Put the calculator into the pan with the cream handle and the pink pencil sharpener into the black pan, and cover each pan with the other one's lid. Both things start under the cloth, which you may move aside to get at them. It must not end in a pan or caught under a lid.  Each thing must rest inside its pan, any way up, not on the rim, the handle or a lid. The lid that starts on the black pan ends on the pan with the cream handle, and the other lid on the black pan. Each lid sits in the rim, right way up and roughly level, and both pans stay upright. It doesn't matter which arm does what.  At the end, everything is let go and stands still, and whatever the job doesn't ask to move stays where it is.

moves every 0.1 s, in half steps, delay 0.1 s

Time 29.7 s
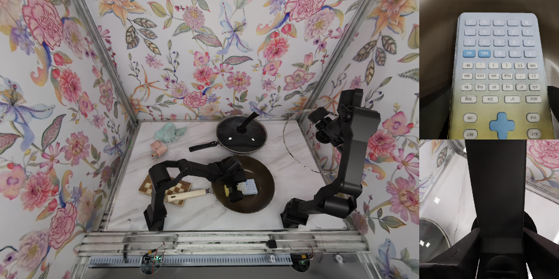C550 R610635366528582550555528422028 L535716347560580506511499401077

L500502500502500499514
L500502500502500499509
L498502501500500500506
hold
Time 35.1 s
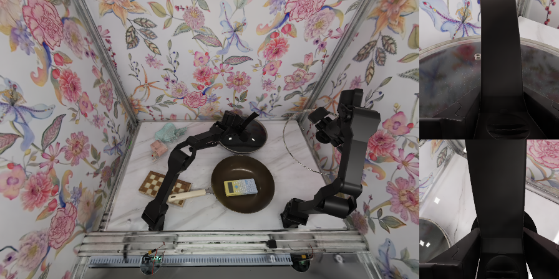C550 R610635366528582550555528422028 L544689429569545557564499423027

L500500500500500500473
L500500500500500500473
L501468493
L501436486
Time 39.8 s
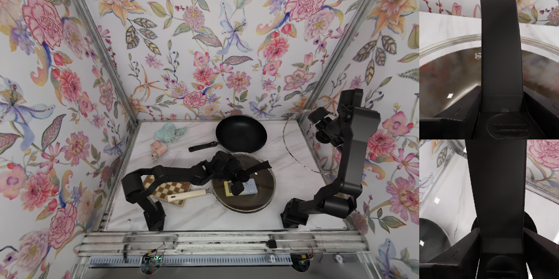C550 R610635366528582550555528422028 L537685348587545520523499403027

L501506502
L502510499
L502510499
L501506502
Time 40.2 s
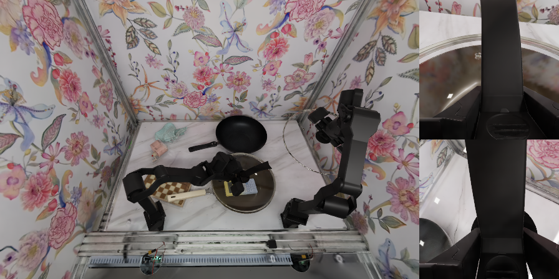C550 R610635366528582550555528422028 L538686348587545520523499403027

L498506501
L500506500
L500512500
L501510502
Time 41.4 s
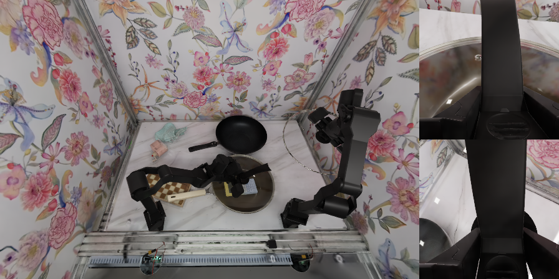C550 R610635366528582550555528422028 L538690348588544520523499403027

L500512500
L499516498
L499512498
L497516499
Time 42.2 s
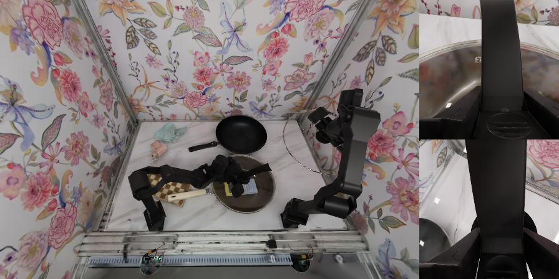C550 R610635366528582550555528422028 L539690348589541520522500403027

L499506498
L497508499
L500508500
L500506500501500502540
L498506501501500502540
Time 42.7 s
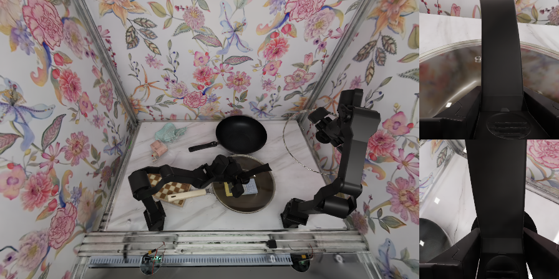C550 R610635366528582550555528422028 L539690348589541520522500403028

L497502499498500501540
L499498498498500501535
L496464505498498501515
L492428511498496501508
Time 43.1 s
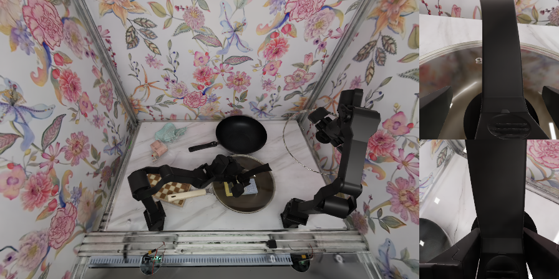C550 R610635366528582550555528422028 L539688349589541521523500403083

L479424538492484506500
L469440562485474510500
L462450577481468510500
L463448580482468509500
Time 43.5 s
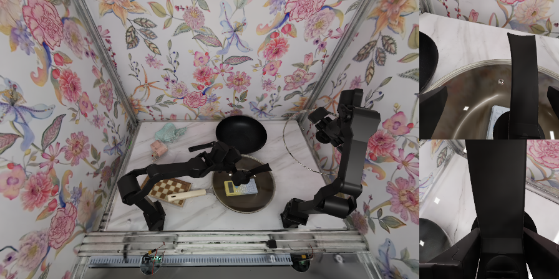C550 R610635366528582550555528422028 L535674358584546529535495406086

L480470547489480506500
L492494515497492504500
L499508498
L500506500
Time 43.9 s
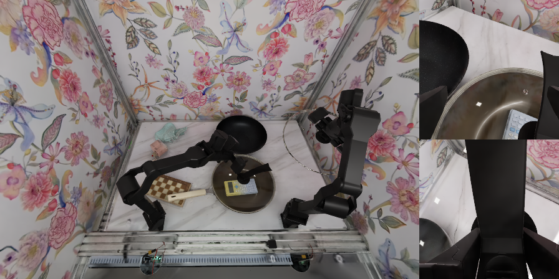C550 R610635366528582550555528422028 L531668366579550536546491412086

hold
L500506500
L498504501
hold
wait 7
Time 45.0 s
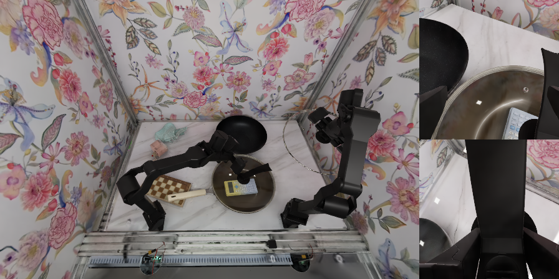C550 R610635366528582550555528422028 L531669366578551536546491412086

hold
L493504513496496500500
L472518546488480504500
L441530590480460509500
L402546627470438511500
L361560648464422512500
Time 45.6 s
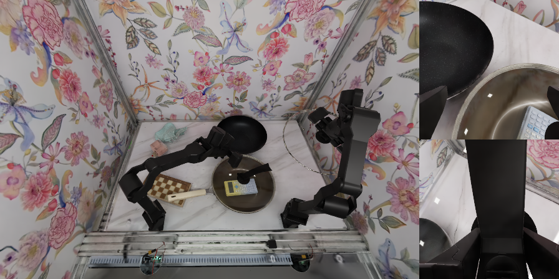C550 R610635366528582550555528422028 L523674377568558544562485423086

L322566651459408513500
L286568638456400512500
L259568614458394511500
L245566583460392510500
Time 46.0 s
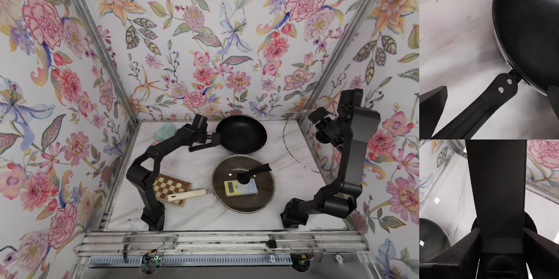C550 R610635366528582550555528422028 L485687405527578557596479482086

L247558548464394508500
L260548516470400507500
L286540489474412507500
L324530475479428507500
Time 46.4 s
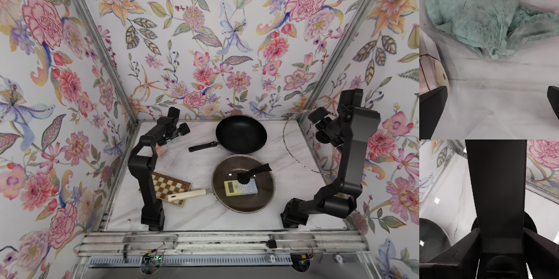C550 R610635366528582550555528422028 L436698413484591539583491554086

L371522471485446506500
L426512480490468503500
L471504493496488502500
L496500500
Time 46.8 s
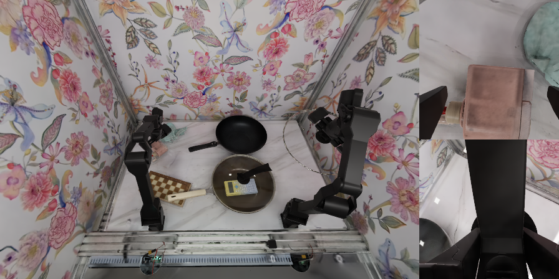C550 R610635366528582550555528422028 L414701408470593523561500579086

hold
hold
hold
L504510503500508500500
L511522503500518500500
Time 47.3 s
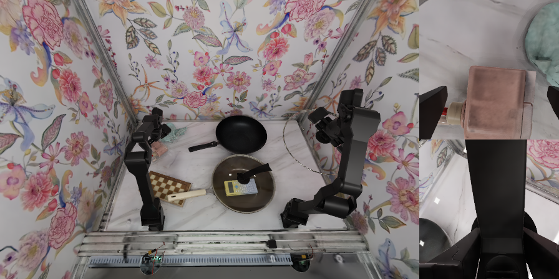C550 R610635366528582550555528422028 L414702408470593523562500579086

L508528502500514500500
L506526503500506500500
L501528502
L500530500
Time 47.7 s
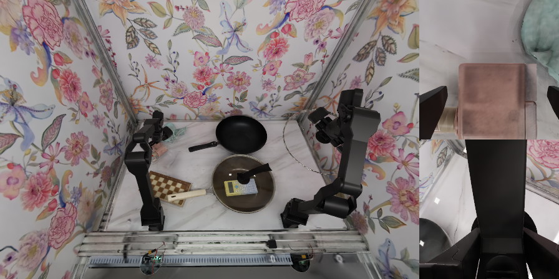C550 R610635366528582550555528422028 L415707409472593525568500574086

L499530503
L499530503
L500518500500500500494
L500506500500500500494
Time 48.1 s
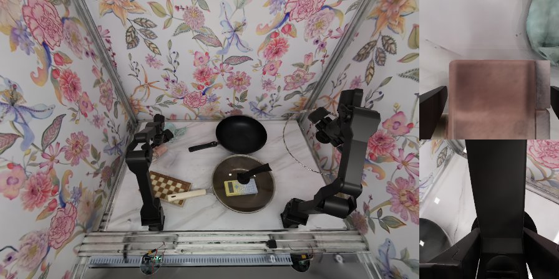C550 R610635366528582550555528422028 L415712409472593525568501574083

L500500500500500500488
L501498502500500500488
L500500500500500500488
L498498501502500499488
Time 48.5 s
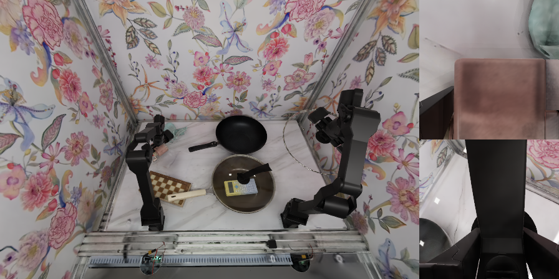C550 R610635366528582550555528422028 L415713409472593525568501574069

L500500500500500500494
L503500501500500500488
L501498502500500500494
L500500500500500500494
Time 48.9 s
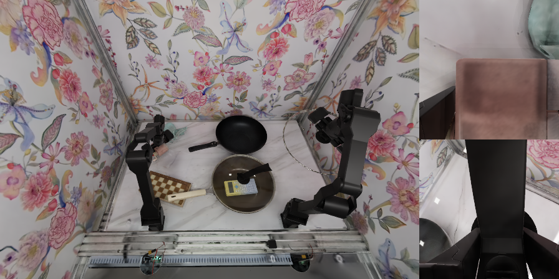C550 R610635366528582550555528422028 L415713409472593525568501574067

L503472501500500500494
L505446502500500500504
L525436516504510500500
L543444529507518501500
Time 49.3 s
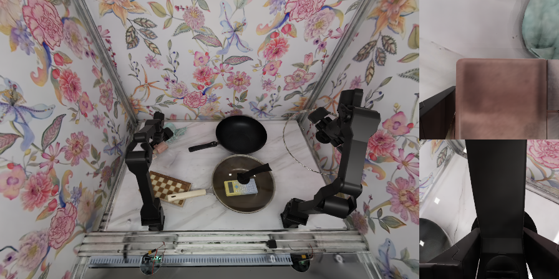C550 R610635366528582550555528422028 L416706409472593525568501573067

L555450536507522501500
L557450540504522500500
L534472525503512501500
L511492508
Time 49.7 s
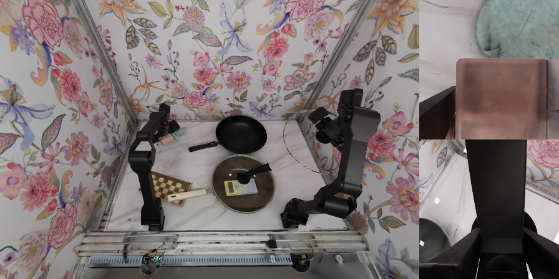C550 R610635366528582550555528422028 L426697417477592533578498563067

hold
hold
hold
hold
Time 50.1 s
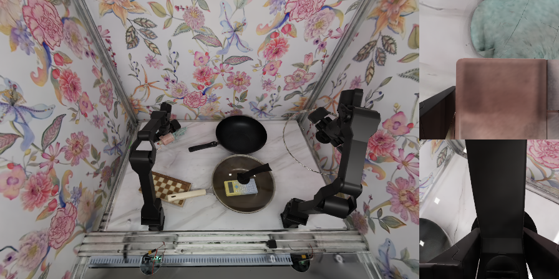C550 R610635366528582550555528422028 L426697417476592533578498562067

hold
L521494514502508499500
L579480546511530499500
L662460579522558499500
L743440591532582501500
L805424572537598501500
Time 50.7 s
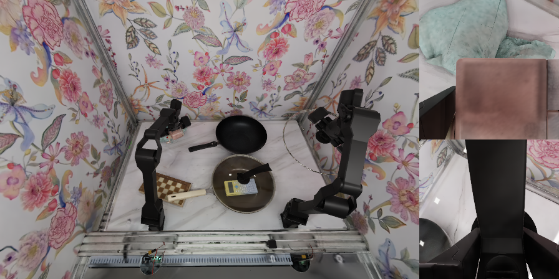C550 R610635366528582550555528422028 L448692428487588546592492539067

L697452534522562499500
L706448504527562499500
L759434481535576497500
L703446477527558499500
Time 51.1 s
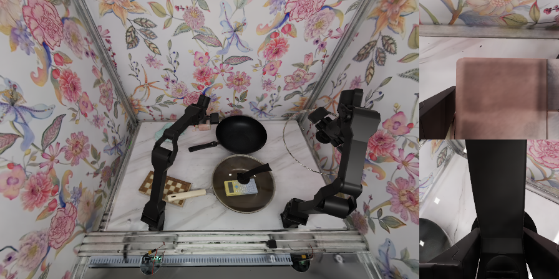C550 R610635366528582550555528422028 L494682435516577562599489487067

L681450452523552497500
L657452451526546498500
L645456446523542497500
L569476468510522497500
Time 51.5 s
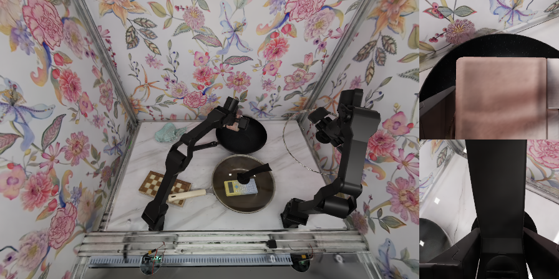C550 R610635366528582550555528422028 L534672425544564562585493448067

L504494503
L496498505
hold
hold
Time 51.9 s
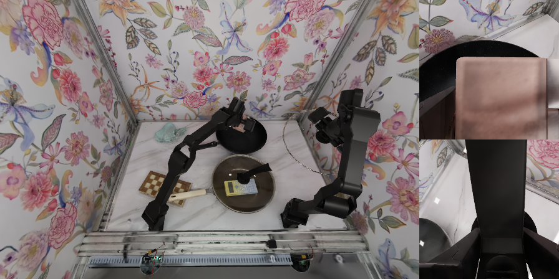C550 R610635366528582550555528422028 L539671424547563562582494444067

hold
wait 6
L505542504496500502500
L507630510489500508500
L506704506482500517500
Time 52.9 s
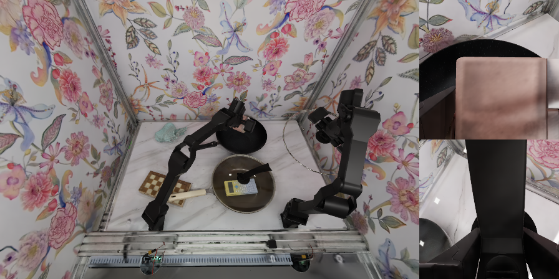C550 R610635366528582550555528422028 L539676424547564561582494444067

L499688498482500517500
L496592497490500507500
L498512501
L501490502
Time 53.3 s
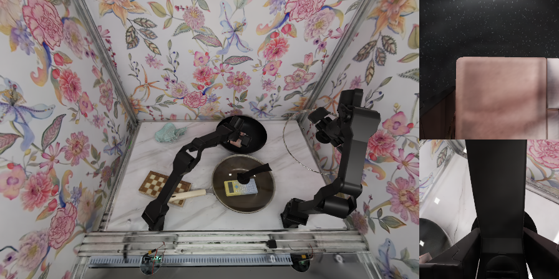C550 R610635366528582550555528422028 L538704423541573554583495444067

hold
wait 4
L500506500
L500506500
L500510500
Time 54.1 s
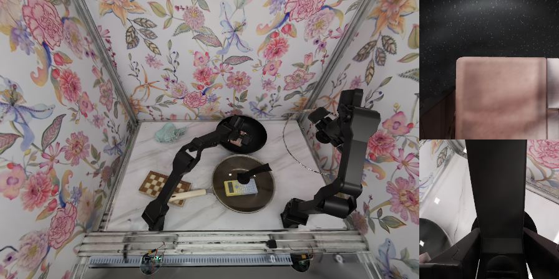C550 R610635366528582550555529422028 L538703424541573555583495444067

L499512498
L500508500
L500508500
L500508500
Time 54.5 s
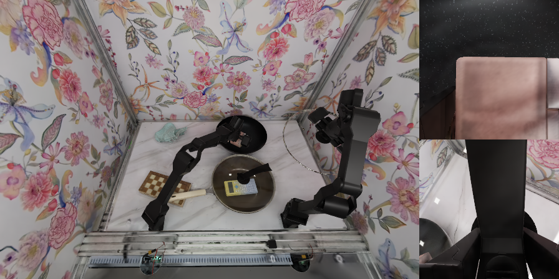C550 R610635366528582550555529422028 L538705424541573555583495444067

L498510501
L499512498
L499514498
L500500500
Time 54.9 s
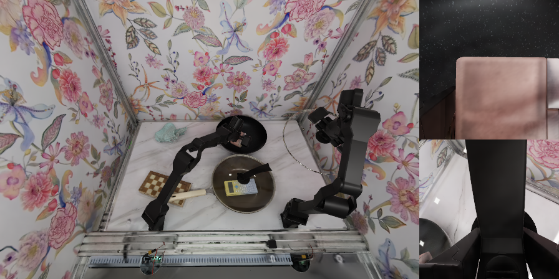C550 R610635366528582550555529422028 L539705424542572556583495444067

L500500500500500500500
hold
L498504501
L499502498500500500519
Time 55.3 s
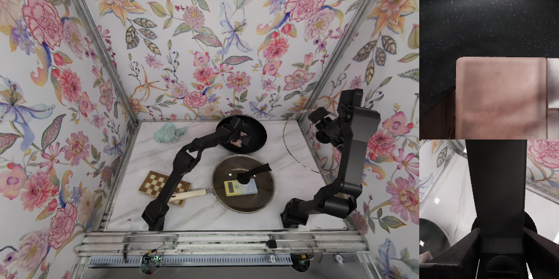C550 R610635366528582550555528422028 L539706424542571556583495444067

L499504498498500501519
L498504501498500501512
hold
hold
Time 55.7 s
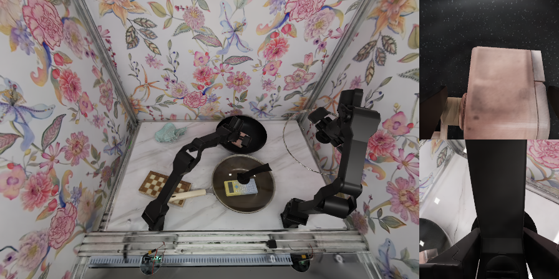C550 R610635366528582550555528422028 L539706424542572555583495444086

hold
hold
L492460498
L486418496
L458406484502494499500
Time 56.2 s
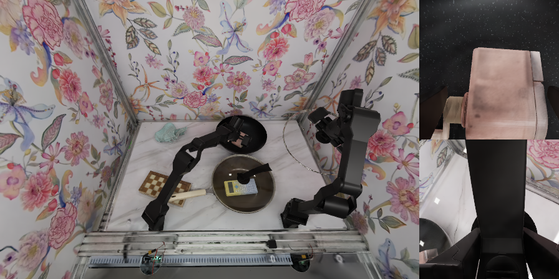C550 R610635366528582550555528422028 L538702424542573555583495444086

L429418477502490499500
L440454480500492500500
L463474490
L476484493500496500500
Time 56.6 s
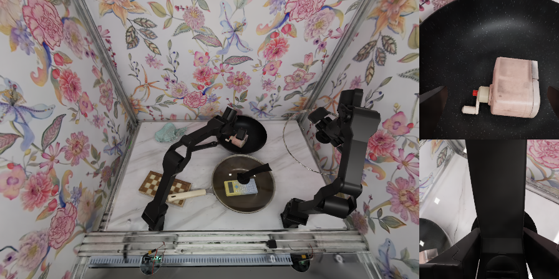C550 R610635366528582550555528422028 L527687421539572558585495448086

L475486491
L472484494500496500500
L476486493
L475486491500496500500
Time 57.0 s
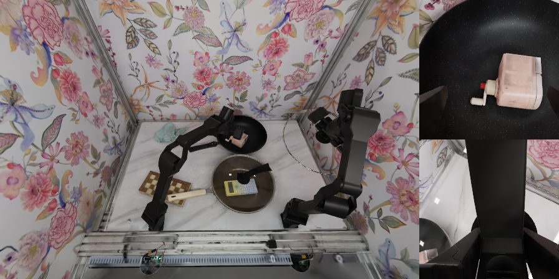C550 R610635366528582550555528422028 L523684419538572558586495450086

L477484492
L448468482500492500500
L417450476500488500500
L401438471500488500500
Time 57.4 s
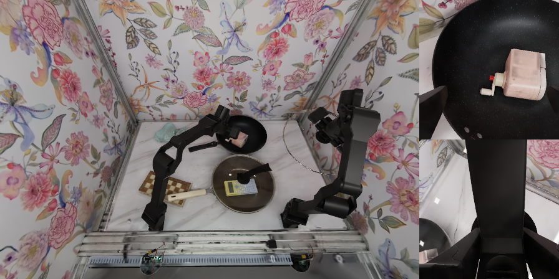C550 R610635366528582550555528422028 L515679416536572559588494453086

L404438469501488502500
L404442469501488502500
L404442469500488500500
L442464481500492500500
